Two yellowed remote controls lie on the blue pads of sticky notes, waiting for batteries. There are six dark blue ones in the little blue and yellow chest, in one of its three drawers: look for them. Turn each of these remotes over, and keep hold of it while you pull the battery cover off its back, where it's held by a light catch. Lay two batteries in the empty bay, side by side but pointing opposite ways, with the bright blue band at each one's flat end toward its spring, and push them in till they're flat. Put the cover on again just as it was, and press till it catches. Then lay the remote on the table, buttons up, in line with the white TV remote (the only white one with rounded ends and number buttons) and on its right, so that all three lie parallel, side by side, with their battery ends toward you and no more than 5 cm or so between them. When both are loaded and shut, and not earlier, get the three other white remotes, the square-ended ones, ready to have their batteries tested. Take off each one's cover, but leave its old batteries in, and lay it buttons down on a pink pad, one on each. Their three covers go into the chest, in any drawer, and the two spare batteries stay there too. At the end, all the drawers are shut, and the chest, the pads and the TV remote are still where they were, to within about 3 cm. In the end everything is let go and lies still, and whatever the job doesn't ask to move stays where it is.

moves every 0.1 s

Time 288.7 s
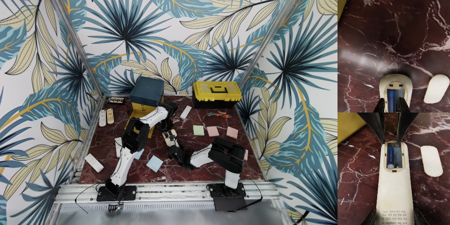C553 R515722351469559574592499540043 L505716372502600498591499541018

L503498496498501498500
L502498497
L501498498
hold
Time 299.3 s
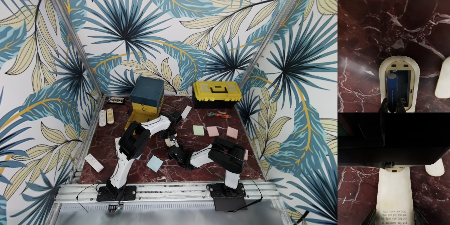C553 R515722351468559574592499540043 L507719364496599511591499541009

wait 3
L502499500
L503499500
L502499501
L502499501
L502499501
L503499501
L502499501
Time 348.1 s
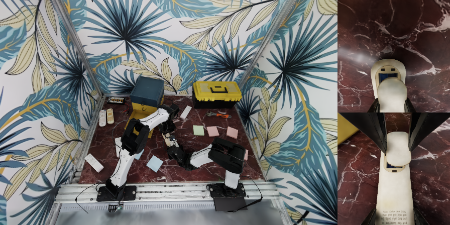C553 R515722351468559574592499540043 L508715368505600498591496541028

L496502499
L497501500
hold
hold
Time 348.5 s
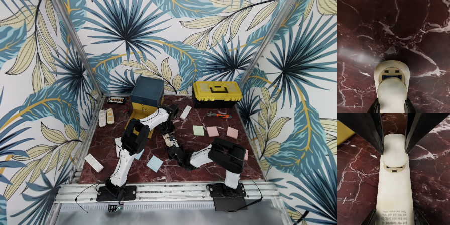C553 R515722351468559574592499540043 L508716368505600497591497541028

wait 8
L501500501
L501501502
L502504503501500499500
L502507504
L500511501
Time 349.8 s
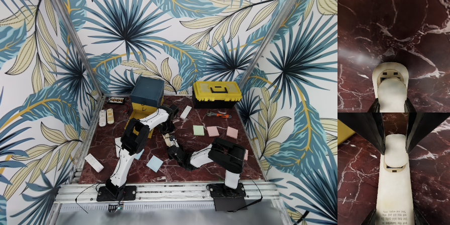C553 R515722351468559574592499540043 L508717368506600498591496541028

L499514499499500500500
L499511499
L501507500
L501507500
L501507500
L501507500
L501507500
L501507500
L501506499
L501506499
L500506499
L500506499
L499506499
L499506499
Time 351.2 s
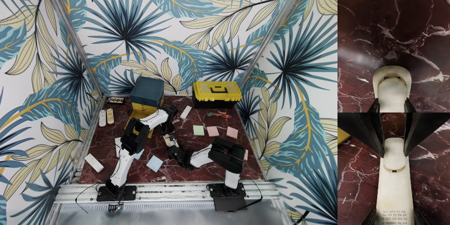C553 R515722351468559574592499540043 L507718368506600498591496541028

L499506499499500501514
L500506499499500501509
L500504499
L500498499
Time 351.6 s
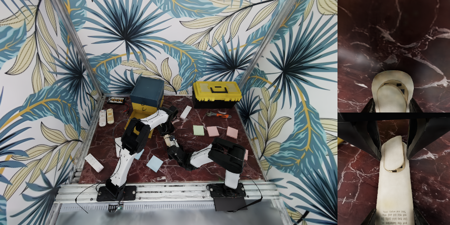C553 R515722351468559574592499540043 L507720368505600497591496541039

L500497499
L500497499
L499486499499501501500
L498474498498502502500
L499473501500502501500
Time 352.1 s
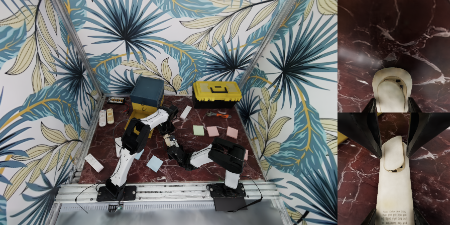C553 R515722351468559574592499540043 L508718368505600497591497541037

L500475503501501500500
L499484500501501500495
L499486500501500500495
L499487501501500500490
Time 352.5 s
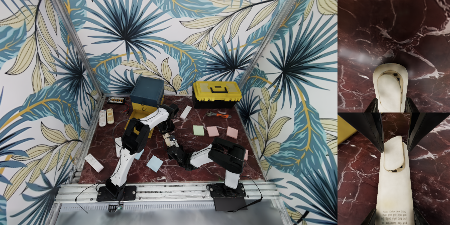C553 R515722351468559574592499540043 L508716369505600497592497540031

L499487501501500500490
L500487501501500499490
L500487501501500499490
L500489501501500499492
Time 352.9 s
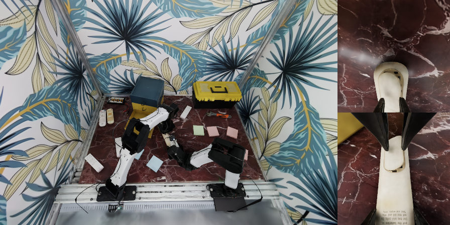C553 R515722351468559574592499540043 L508715369504600496592497540016

L500490501
L500492501
L500493501
L500493502
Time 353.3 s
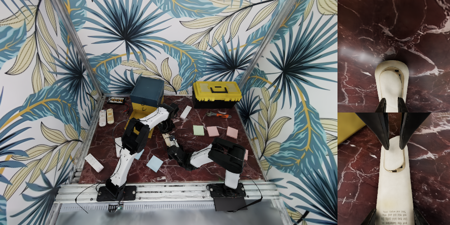C553 R515722351468559574592499540043 L507715368504600496592498540014

L500493502
L501493502
L501495502
L501497501
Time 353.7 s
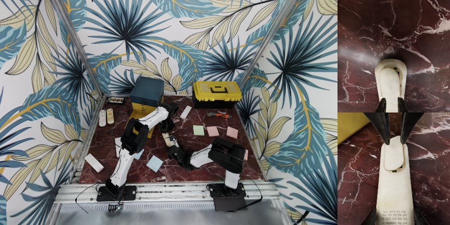C553 R515722351468559574592499540043 L508713369505600497592496540014

hold
hold
hold
L500516500
L501532501
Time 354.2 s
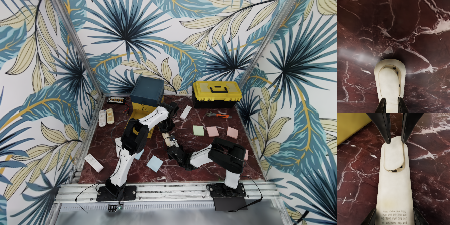C553 R515722351468559574592499540043 L508713369506600498592496540014

L495545496498500503500
L490553490495500506500
L485560485492501509500
L480570478488501512500
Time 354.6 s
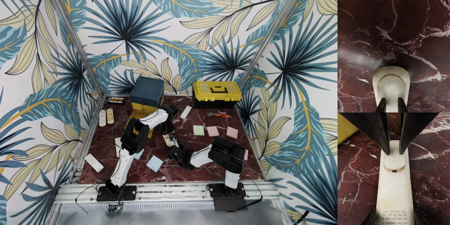C553 R515722351468559574592499540043 L507718369506600498592495540014

L474584471485501515500
L468595464481501518500
L471589467482501517500
L473581470483501516500
L480555477487500512500
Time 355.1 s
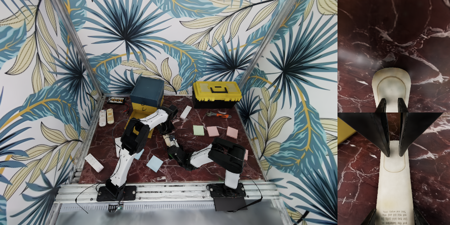C553 R515722351468559574592499540043 L507719368506600498592495540014

L487533483491500508500
L491516489494500506500
L496496494497500503500
L498483498498500502500
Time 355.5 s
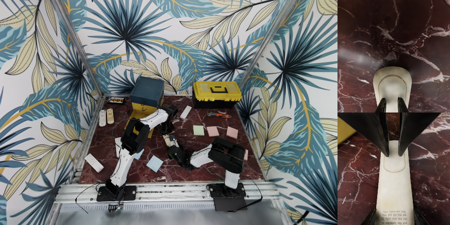C553 R515722351468559574592499540043 L507717368505600497592496540014

L501470502500500501500
L502476503
L499488499
L496500494
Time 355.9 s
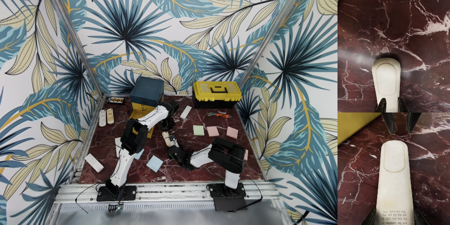C553 R515722351468559574592499540043 L508710370506600499592495540014

L497504494
L498504496
L499504497
L499504498
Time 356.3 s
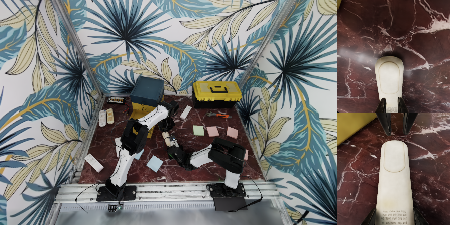C553 R515722351468559574592499540043 L508710369506600498592496540014

L499504498
L499504499
L499504499
L499504499
L498504499
L498504499
L498504499
L499503500
L499502500
L500502500
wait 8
L493497506501507503500
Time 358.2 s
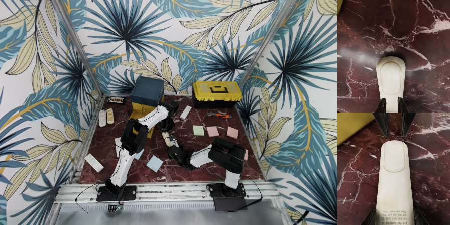C553 R515722351468559574592499540043 L507710369505600497592497539014

L487492512501514506500
L495483514508537505540
L504476515514556502540
R501496499499500498490 L509468510517567493534
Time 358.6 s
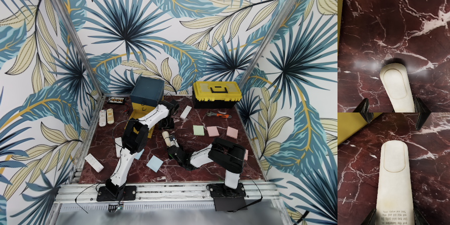C553 R515722351468559574592499540043 L505710372500600501600500508056

R502491498498500496490 L514457510518570483513
R499475497496501501490 L514444511521569474507
R496461497495502506490 L514436515524567468500
R490455501488510529490 L507437515530563466500
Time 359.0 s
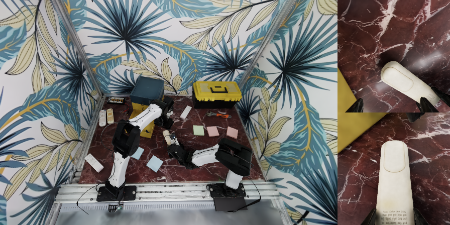C553 R515715351468560573592502538043 L505700373521597508584486448066

R485458503481517549490 L504439513534561466500
R483463505473515558490 L502440511541558466500
R481461508469512560490 L501436512547556466500
R478447512470504562490 L496434511554553467500
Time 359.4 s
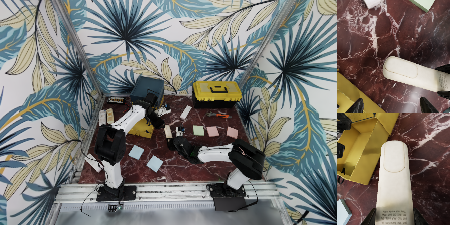C553 R513704355453556568584553514043 L498690374552584516545489411066

R474432515472498564490 L493431512560551468500
R476424517475492561490 L488432510566548472500
R477420517478487558490 L486433508571544475500
R479422515480482554490 L483436506574540479500
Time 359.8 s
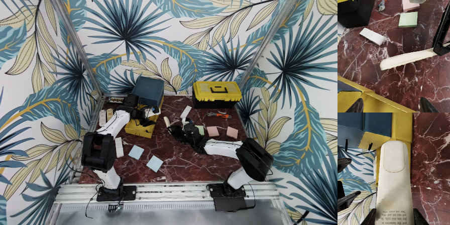C553 R511689364429540557543590491043 L489680377576559528511531406066

R481424514482478550490 L482436505577537482500
R481430513485476545490 L483441509578533487500
R481438512487474540490 L484446511578530491500
R481454507490477532490 L500455511568525494500
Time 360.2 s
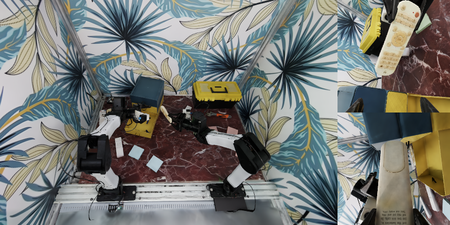C553 R509672374411514544505597477043 L481671382588532537495581442066

R482463505492479525490 L514466512558521497500
R486476502496485516490 L525483506534515498500
R490484503499490510490 L530494499514511497500
R493489499501493506490 L523493495506507497500
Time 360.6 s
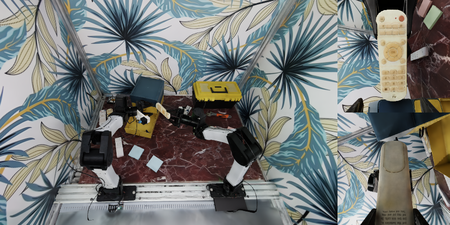C553 R505668377406504534493595469043 L486669385592521533489594469066

R496491499502495504490 L512491496504505497500
R497491498503496503490 L504491498504503498500
R497490498504496503490 L502491499503502498500
R496490498504496503490 L502491499503502498500
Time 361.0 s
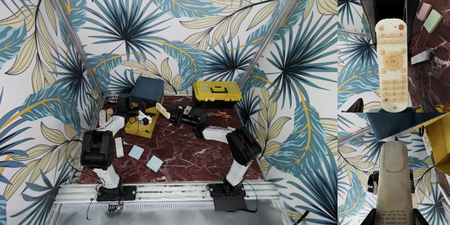C553 R505668377406503533492594468043 L488669384592521532489595469066

R496491498504496503490 L502491499503502498500
R497492498504497502490 L502492499503502498500
R498495499503498501490 L501493498502502498500
R499498499 L501494497502502498500
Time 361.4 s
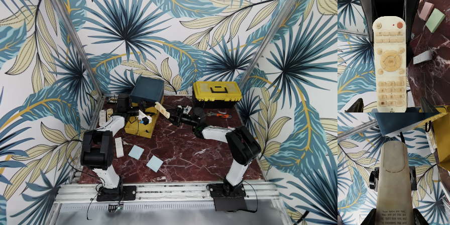C553 R504666377405500531491595470043 L489668385593519532490595471066

L501496497
L501498498
R500502501 L501499498
R500502501
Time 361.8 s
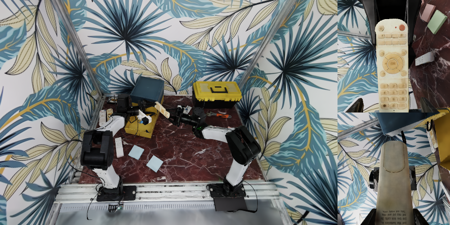C553 R504666376405500530490595471043 L489667384593518531491596473066

hold
hold
hold
hold
hold
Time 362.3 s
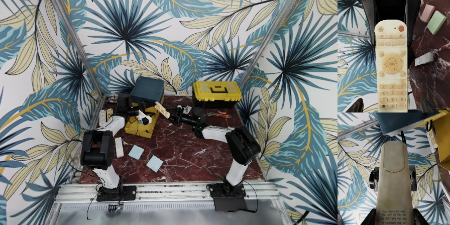C553 R504666376405500530491595471043 L489667384593518531491596472066

L506499505500498500500
L514498511500495500500
L520501512500496500500
L524505512499496500500
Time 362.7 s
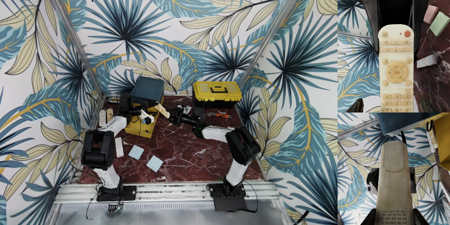C553 R504666376405500530491595471043 L493666384594517531492596472066

L518509512499497501500
L513510511498498501500
L507506510
L503502510
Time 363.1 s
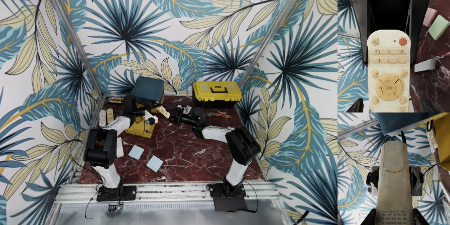C553 R504666377405500530491595471043 L498669385594518530492595469066

L501499510502497501500
L501499510502497501500
L501499510502497501500
L501499509502497501500
L501499508
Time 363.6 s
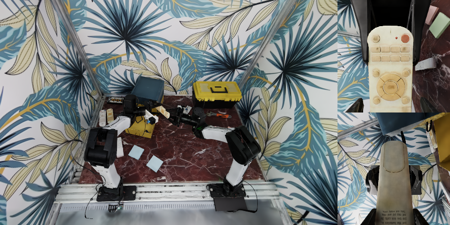C553 R504666377405500530491595471043 L498669386593518531492595470066

L500499506
L500499503
hold
hold
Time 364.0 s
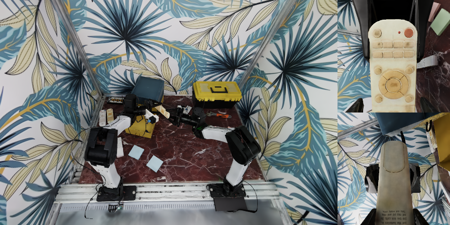C553 R504666377405500530491595471043 L498668387593518533491595471066

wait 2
L500500499500501500495
L500500499500501500495
L500500499500501500490
L500500499500501500490
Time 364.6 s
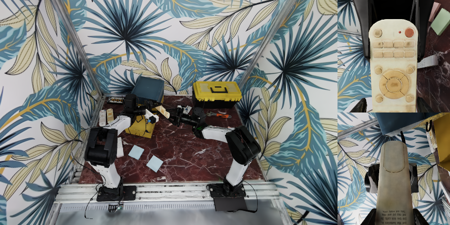C553 R504666377405500530491595471043 L498668387593518533491595471056

L500501499500501500490
L500501499500501500490
L500501499499501500490
L500500499500501500490
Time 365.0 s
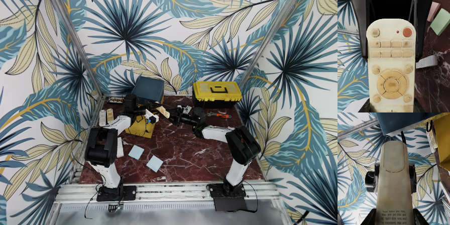C553 R504666377405500530491595471043 L498669388593519533491595470044

L500499499500501500490
L500499499500501500495
L500500499500501500495
R500501499499500500524 L500500499500500500495
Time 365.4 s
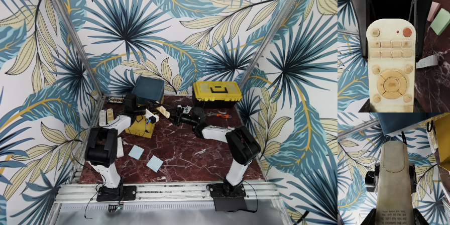C553 R504665377405500530491595471044 L498668388593519533491595471044

R500501499499500500524 L501500498500500500505
R500501499499500500522
hold
hold
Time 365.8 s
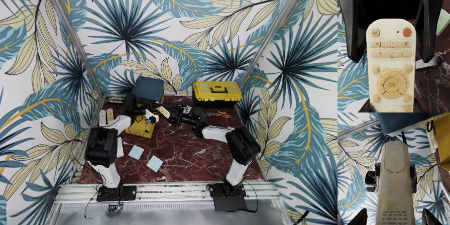C553 R504665377405500530491595471066 L498669387593519532491595470044

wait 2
R512502492499499500500
R524503485499497500500
R527502487499498500500 L490494500488494498500
R524492491502499501500 L480488501476488497500
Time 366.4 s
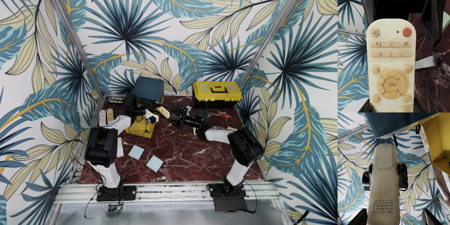C553 R511669375405503531492594468066 L498669387593520532492594465044

R512485495504500502500 L467475503464480495500
R506488495503500502500 L456461507458473494500
R502492495 L446448510456466492500
R502494495 L440445510453461490500
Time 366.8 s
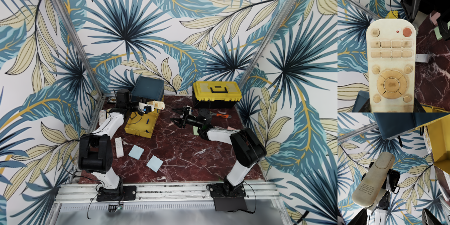C553 R513667376405501532491595470066 L485658389585527545510575435044

R502494495 L433454506451455488500
R502494495 L428463504450450487500
R502494495 L423482502450445488500
R501494496 L418495502450442489500
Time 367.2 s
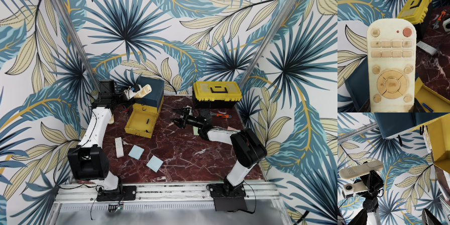C553 R513667375405501531491595470066 L465644392563541565552540425044

R501495497 L417512502452441492500
R500497499 L416523501455440495500
L424543506457444498500
L429557507458448499500
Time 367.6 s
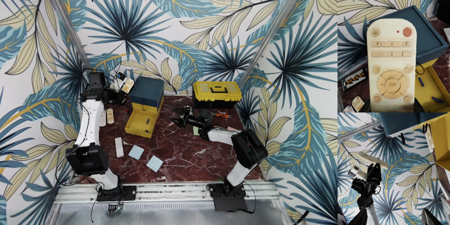C553 R513666375405500531490595471066 L443647395530565569587510452044

L436563510461453501500
L441562510465457503500
L447561511469461504500
L452560511472464504500
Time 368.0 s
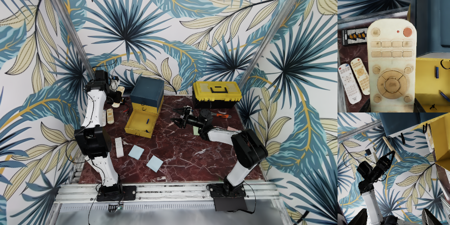C553 R513666375405500531490595471066 L429668401508587549599499487044

L457563512476466503500
L461567513478467503500
L466573514482469502500
L470576518487471501500
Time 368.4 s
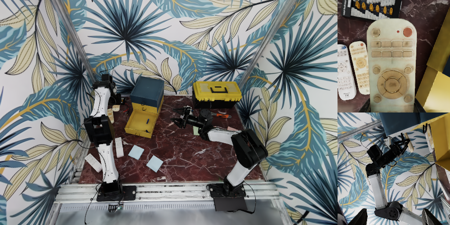C553 R513666375405500531490595471066 L421691407498595530599497515044

L477577510489477501500
L482574506493482501500
L486552500495489502500
L488534495496494503500
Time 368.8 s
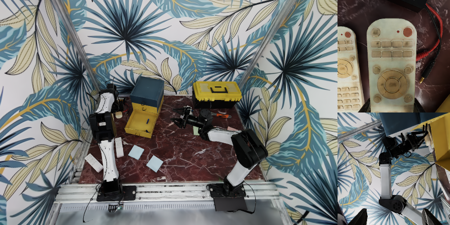C553 R513666375405500531490595471066 L419712408498598520596496529044

L487516498498496503500
L487508498499497504500
L487505497498497504500
L488505495497497504500
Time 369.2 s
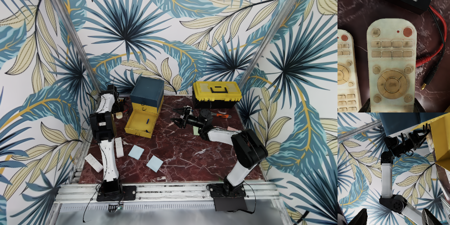C553 R513666375405500531490595471066 L419714409497598521596496529044

L488506494497497503500
L488506494497497503500
L490505494497498503500
L493505495497498502500
